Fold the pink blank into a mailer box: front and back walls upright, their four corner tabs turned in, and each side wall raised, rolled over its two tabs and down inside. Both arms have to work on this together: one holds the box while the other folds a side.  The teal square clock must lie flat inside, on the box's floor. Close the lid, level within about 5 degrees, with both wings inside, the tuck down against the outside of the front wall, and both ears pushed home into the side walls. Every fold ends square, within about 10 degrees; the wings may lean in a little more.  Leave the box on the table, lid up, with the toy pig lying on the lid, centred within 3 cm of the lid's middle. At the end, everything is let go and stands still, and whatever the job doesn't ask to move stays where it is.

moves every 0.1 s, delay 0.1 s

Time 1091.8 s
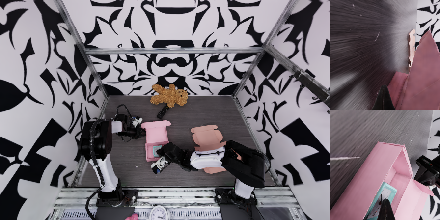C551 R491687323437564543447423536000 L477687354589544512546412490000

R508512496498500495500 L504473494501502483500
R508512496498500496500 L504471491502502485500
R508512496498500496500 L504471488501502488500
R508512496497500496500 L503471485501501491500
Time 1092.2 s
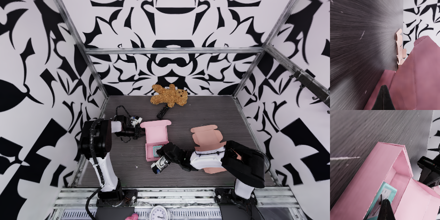C551 R491687323437564543447423536000 L478682353594532511533406489000

R508512496497501496500 L502470482501500494500
R508512496498500496500 L502470479502500496500
R508512496498501495500 L501473477501500498500
R508512496498501495500 L501478476
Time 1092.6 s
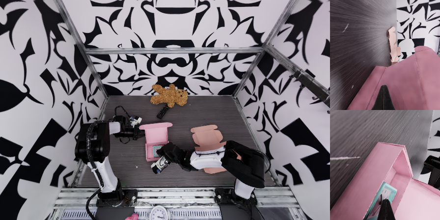C551 R491687323437564543447423536000 L479676349595529510530405488000

R508512496498501496500 L501484476499499500500
R508512496498501496500 L501488477499499501500
R508512496498501496500 L500491480
R508512496498501495500 L500494487
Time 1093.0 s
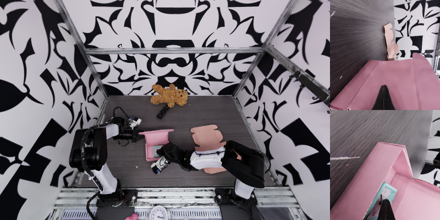C551 R491687323437564543447423536000 L479671343595529510530406487000

R508512496498501495500 L500497488498499503500
R508512496498501496500 L500499487498499504500
R508512496498501496500 L500499485498498505500
R508512496498501495500 L499500485498498506500
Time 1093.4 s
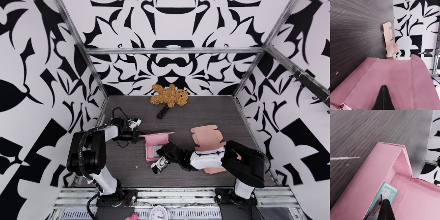C551 R491687323437564543447423536000 L480670340595530511531406487000

R508512496498501495500 L499501486498498506500
R508512496498501495500 L499502491499498506500
R508512496498501496500 L499503493499499505500
R508512496498501496500 L499503495499499504500
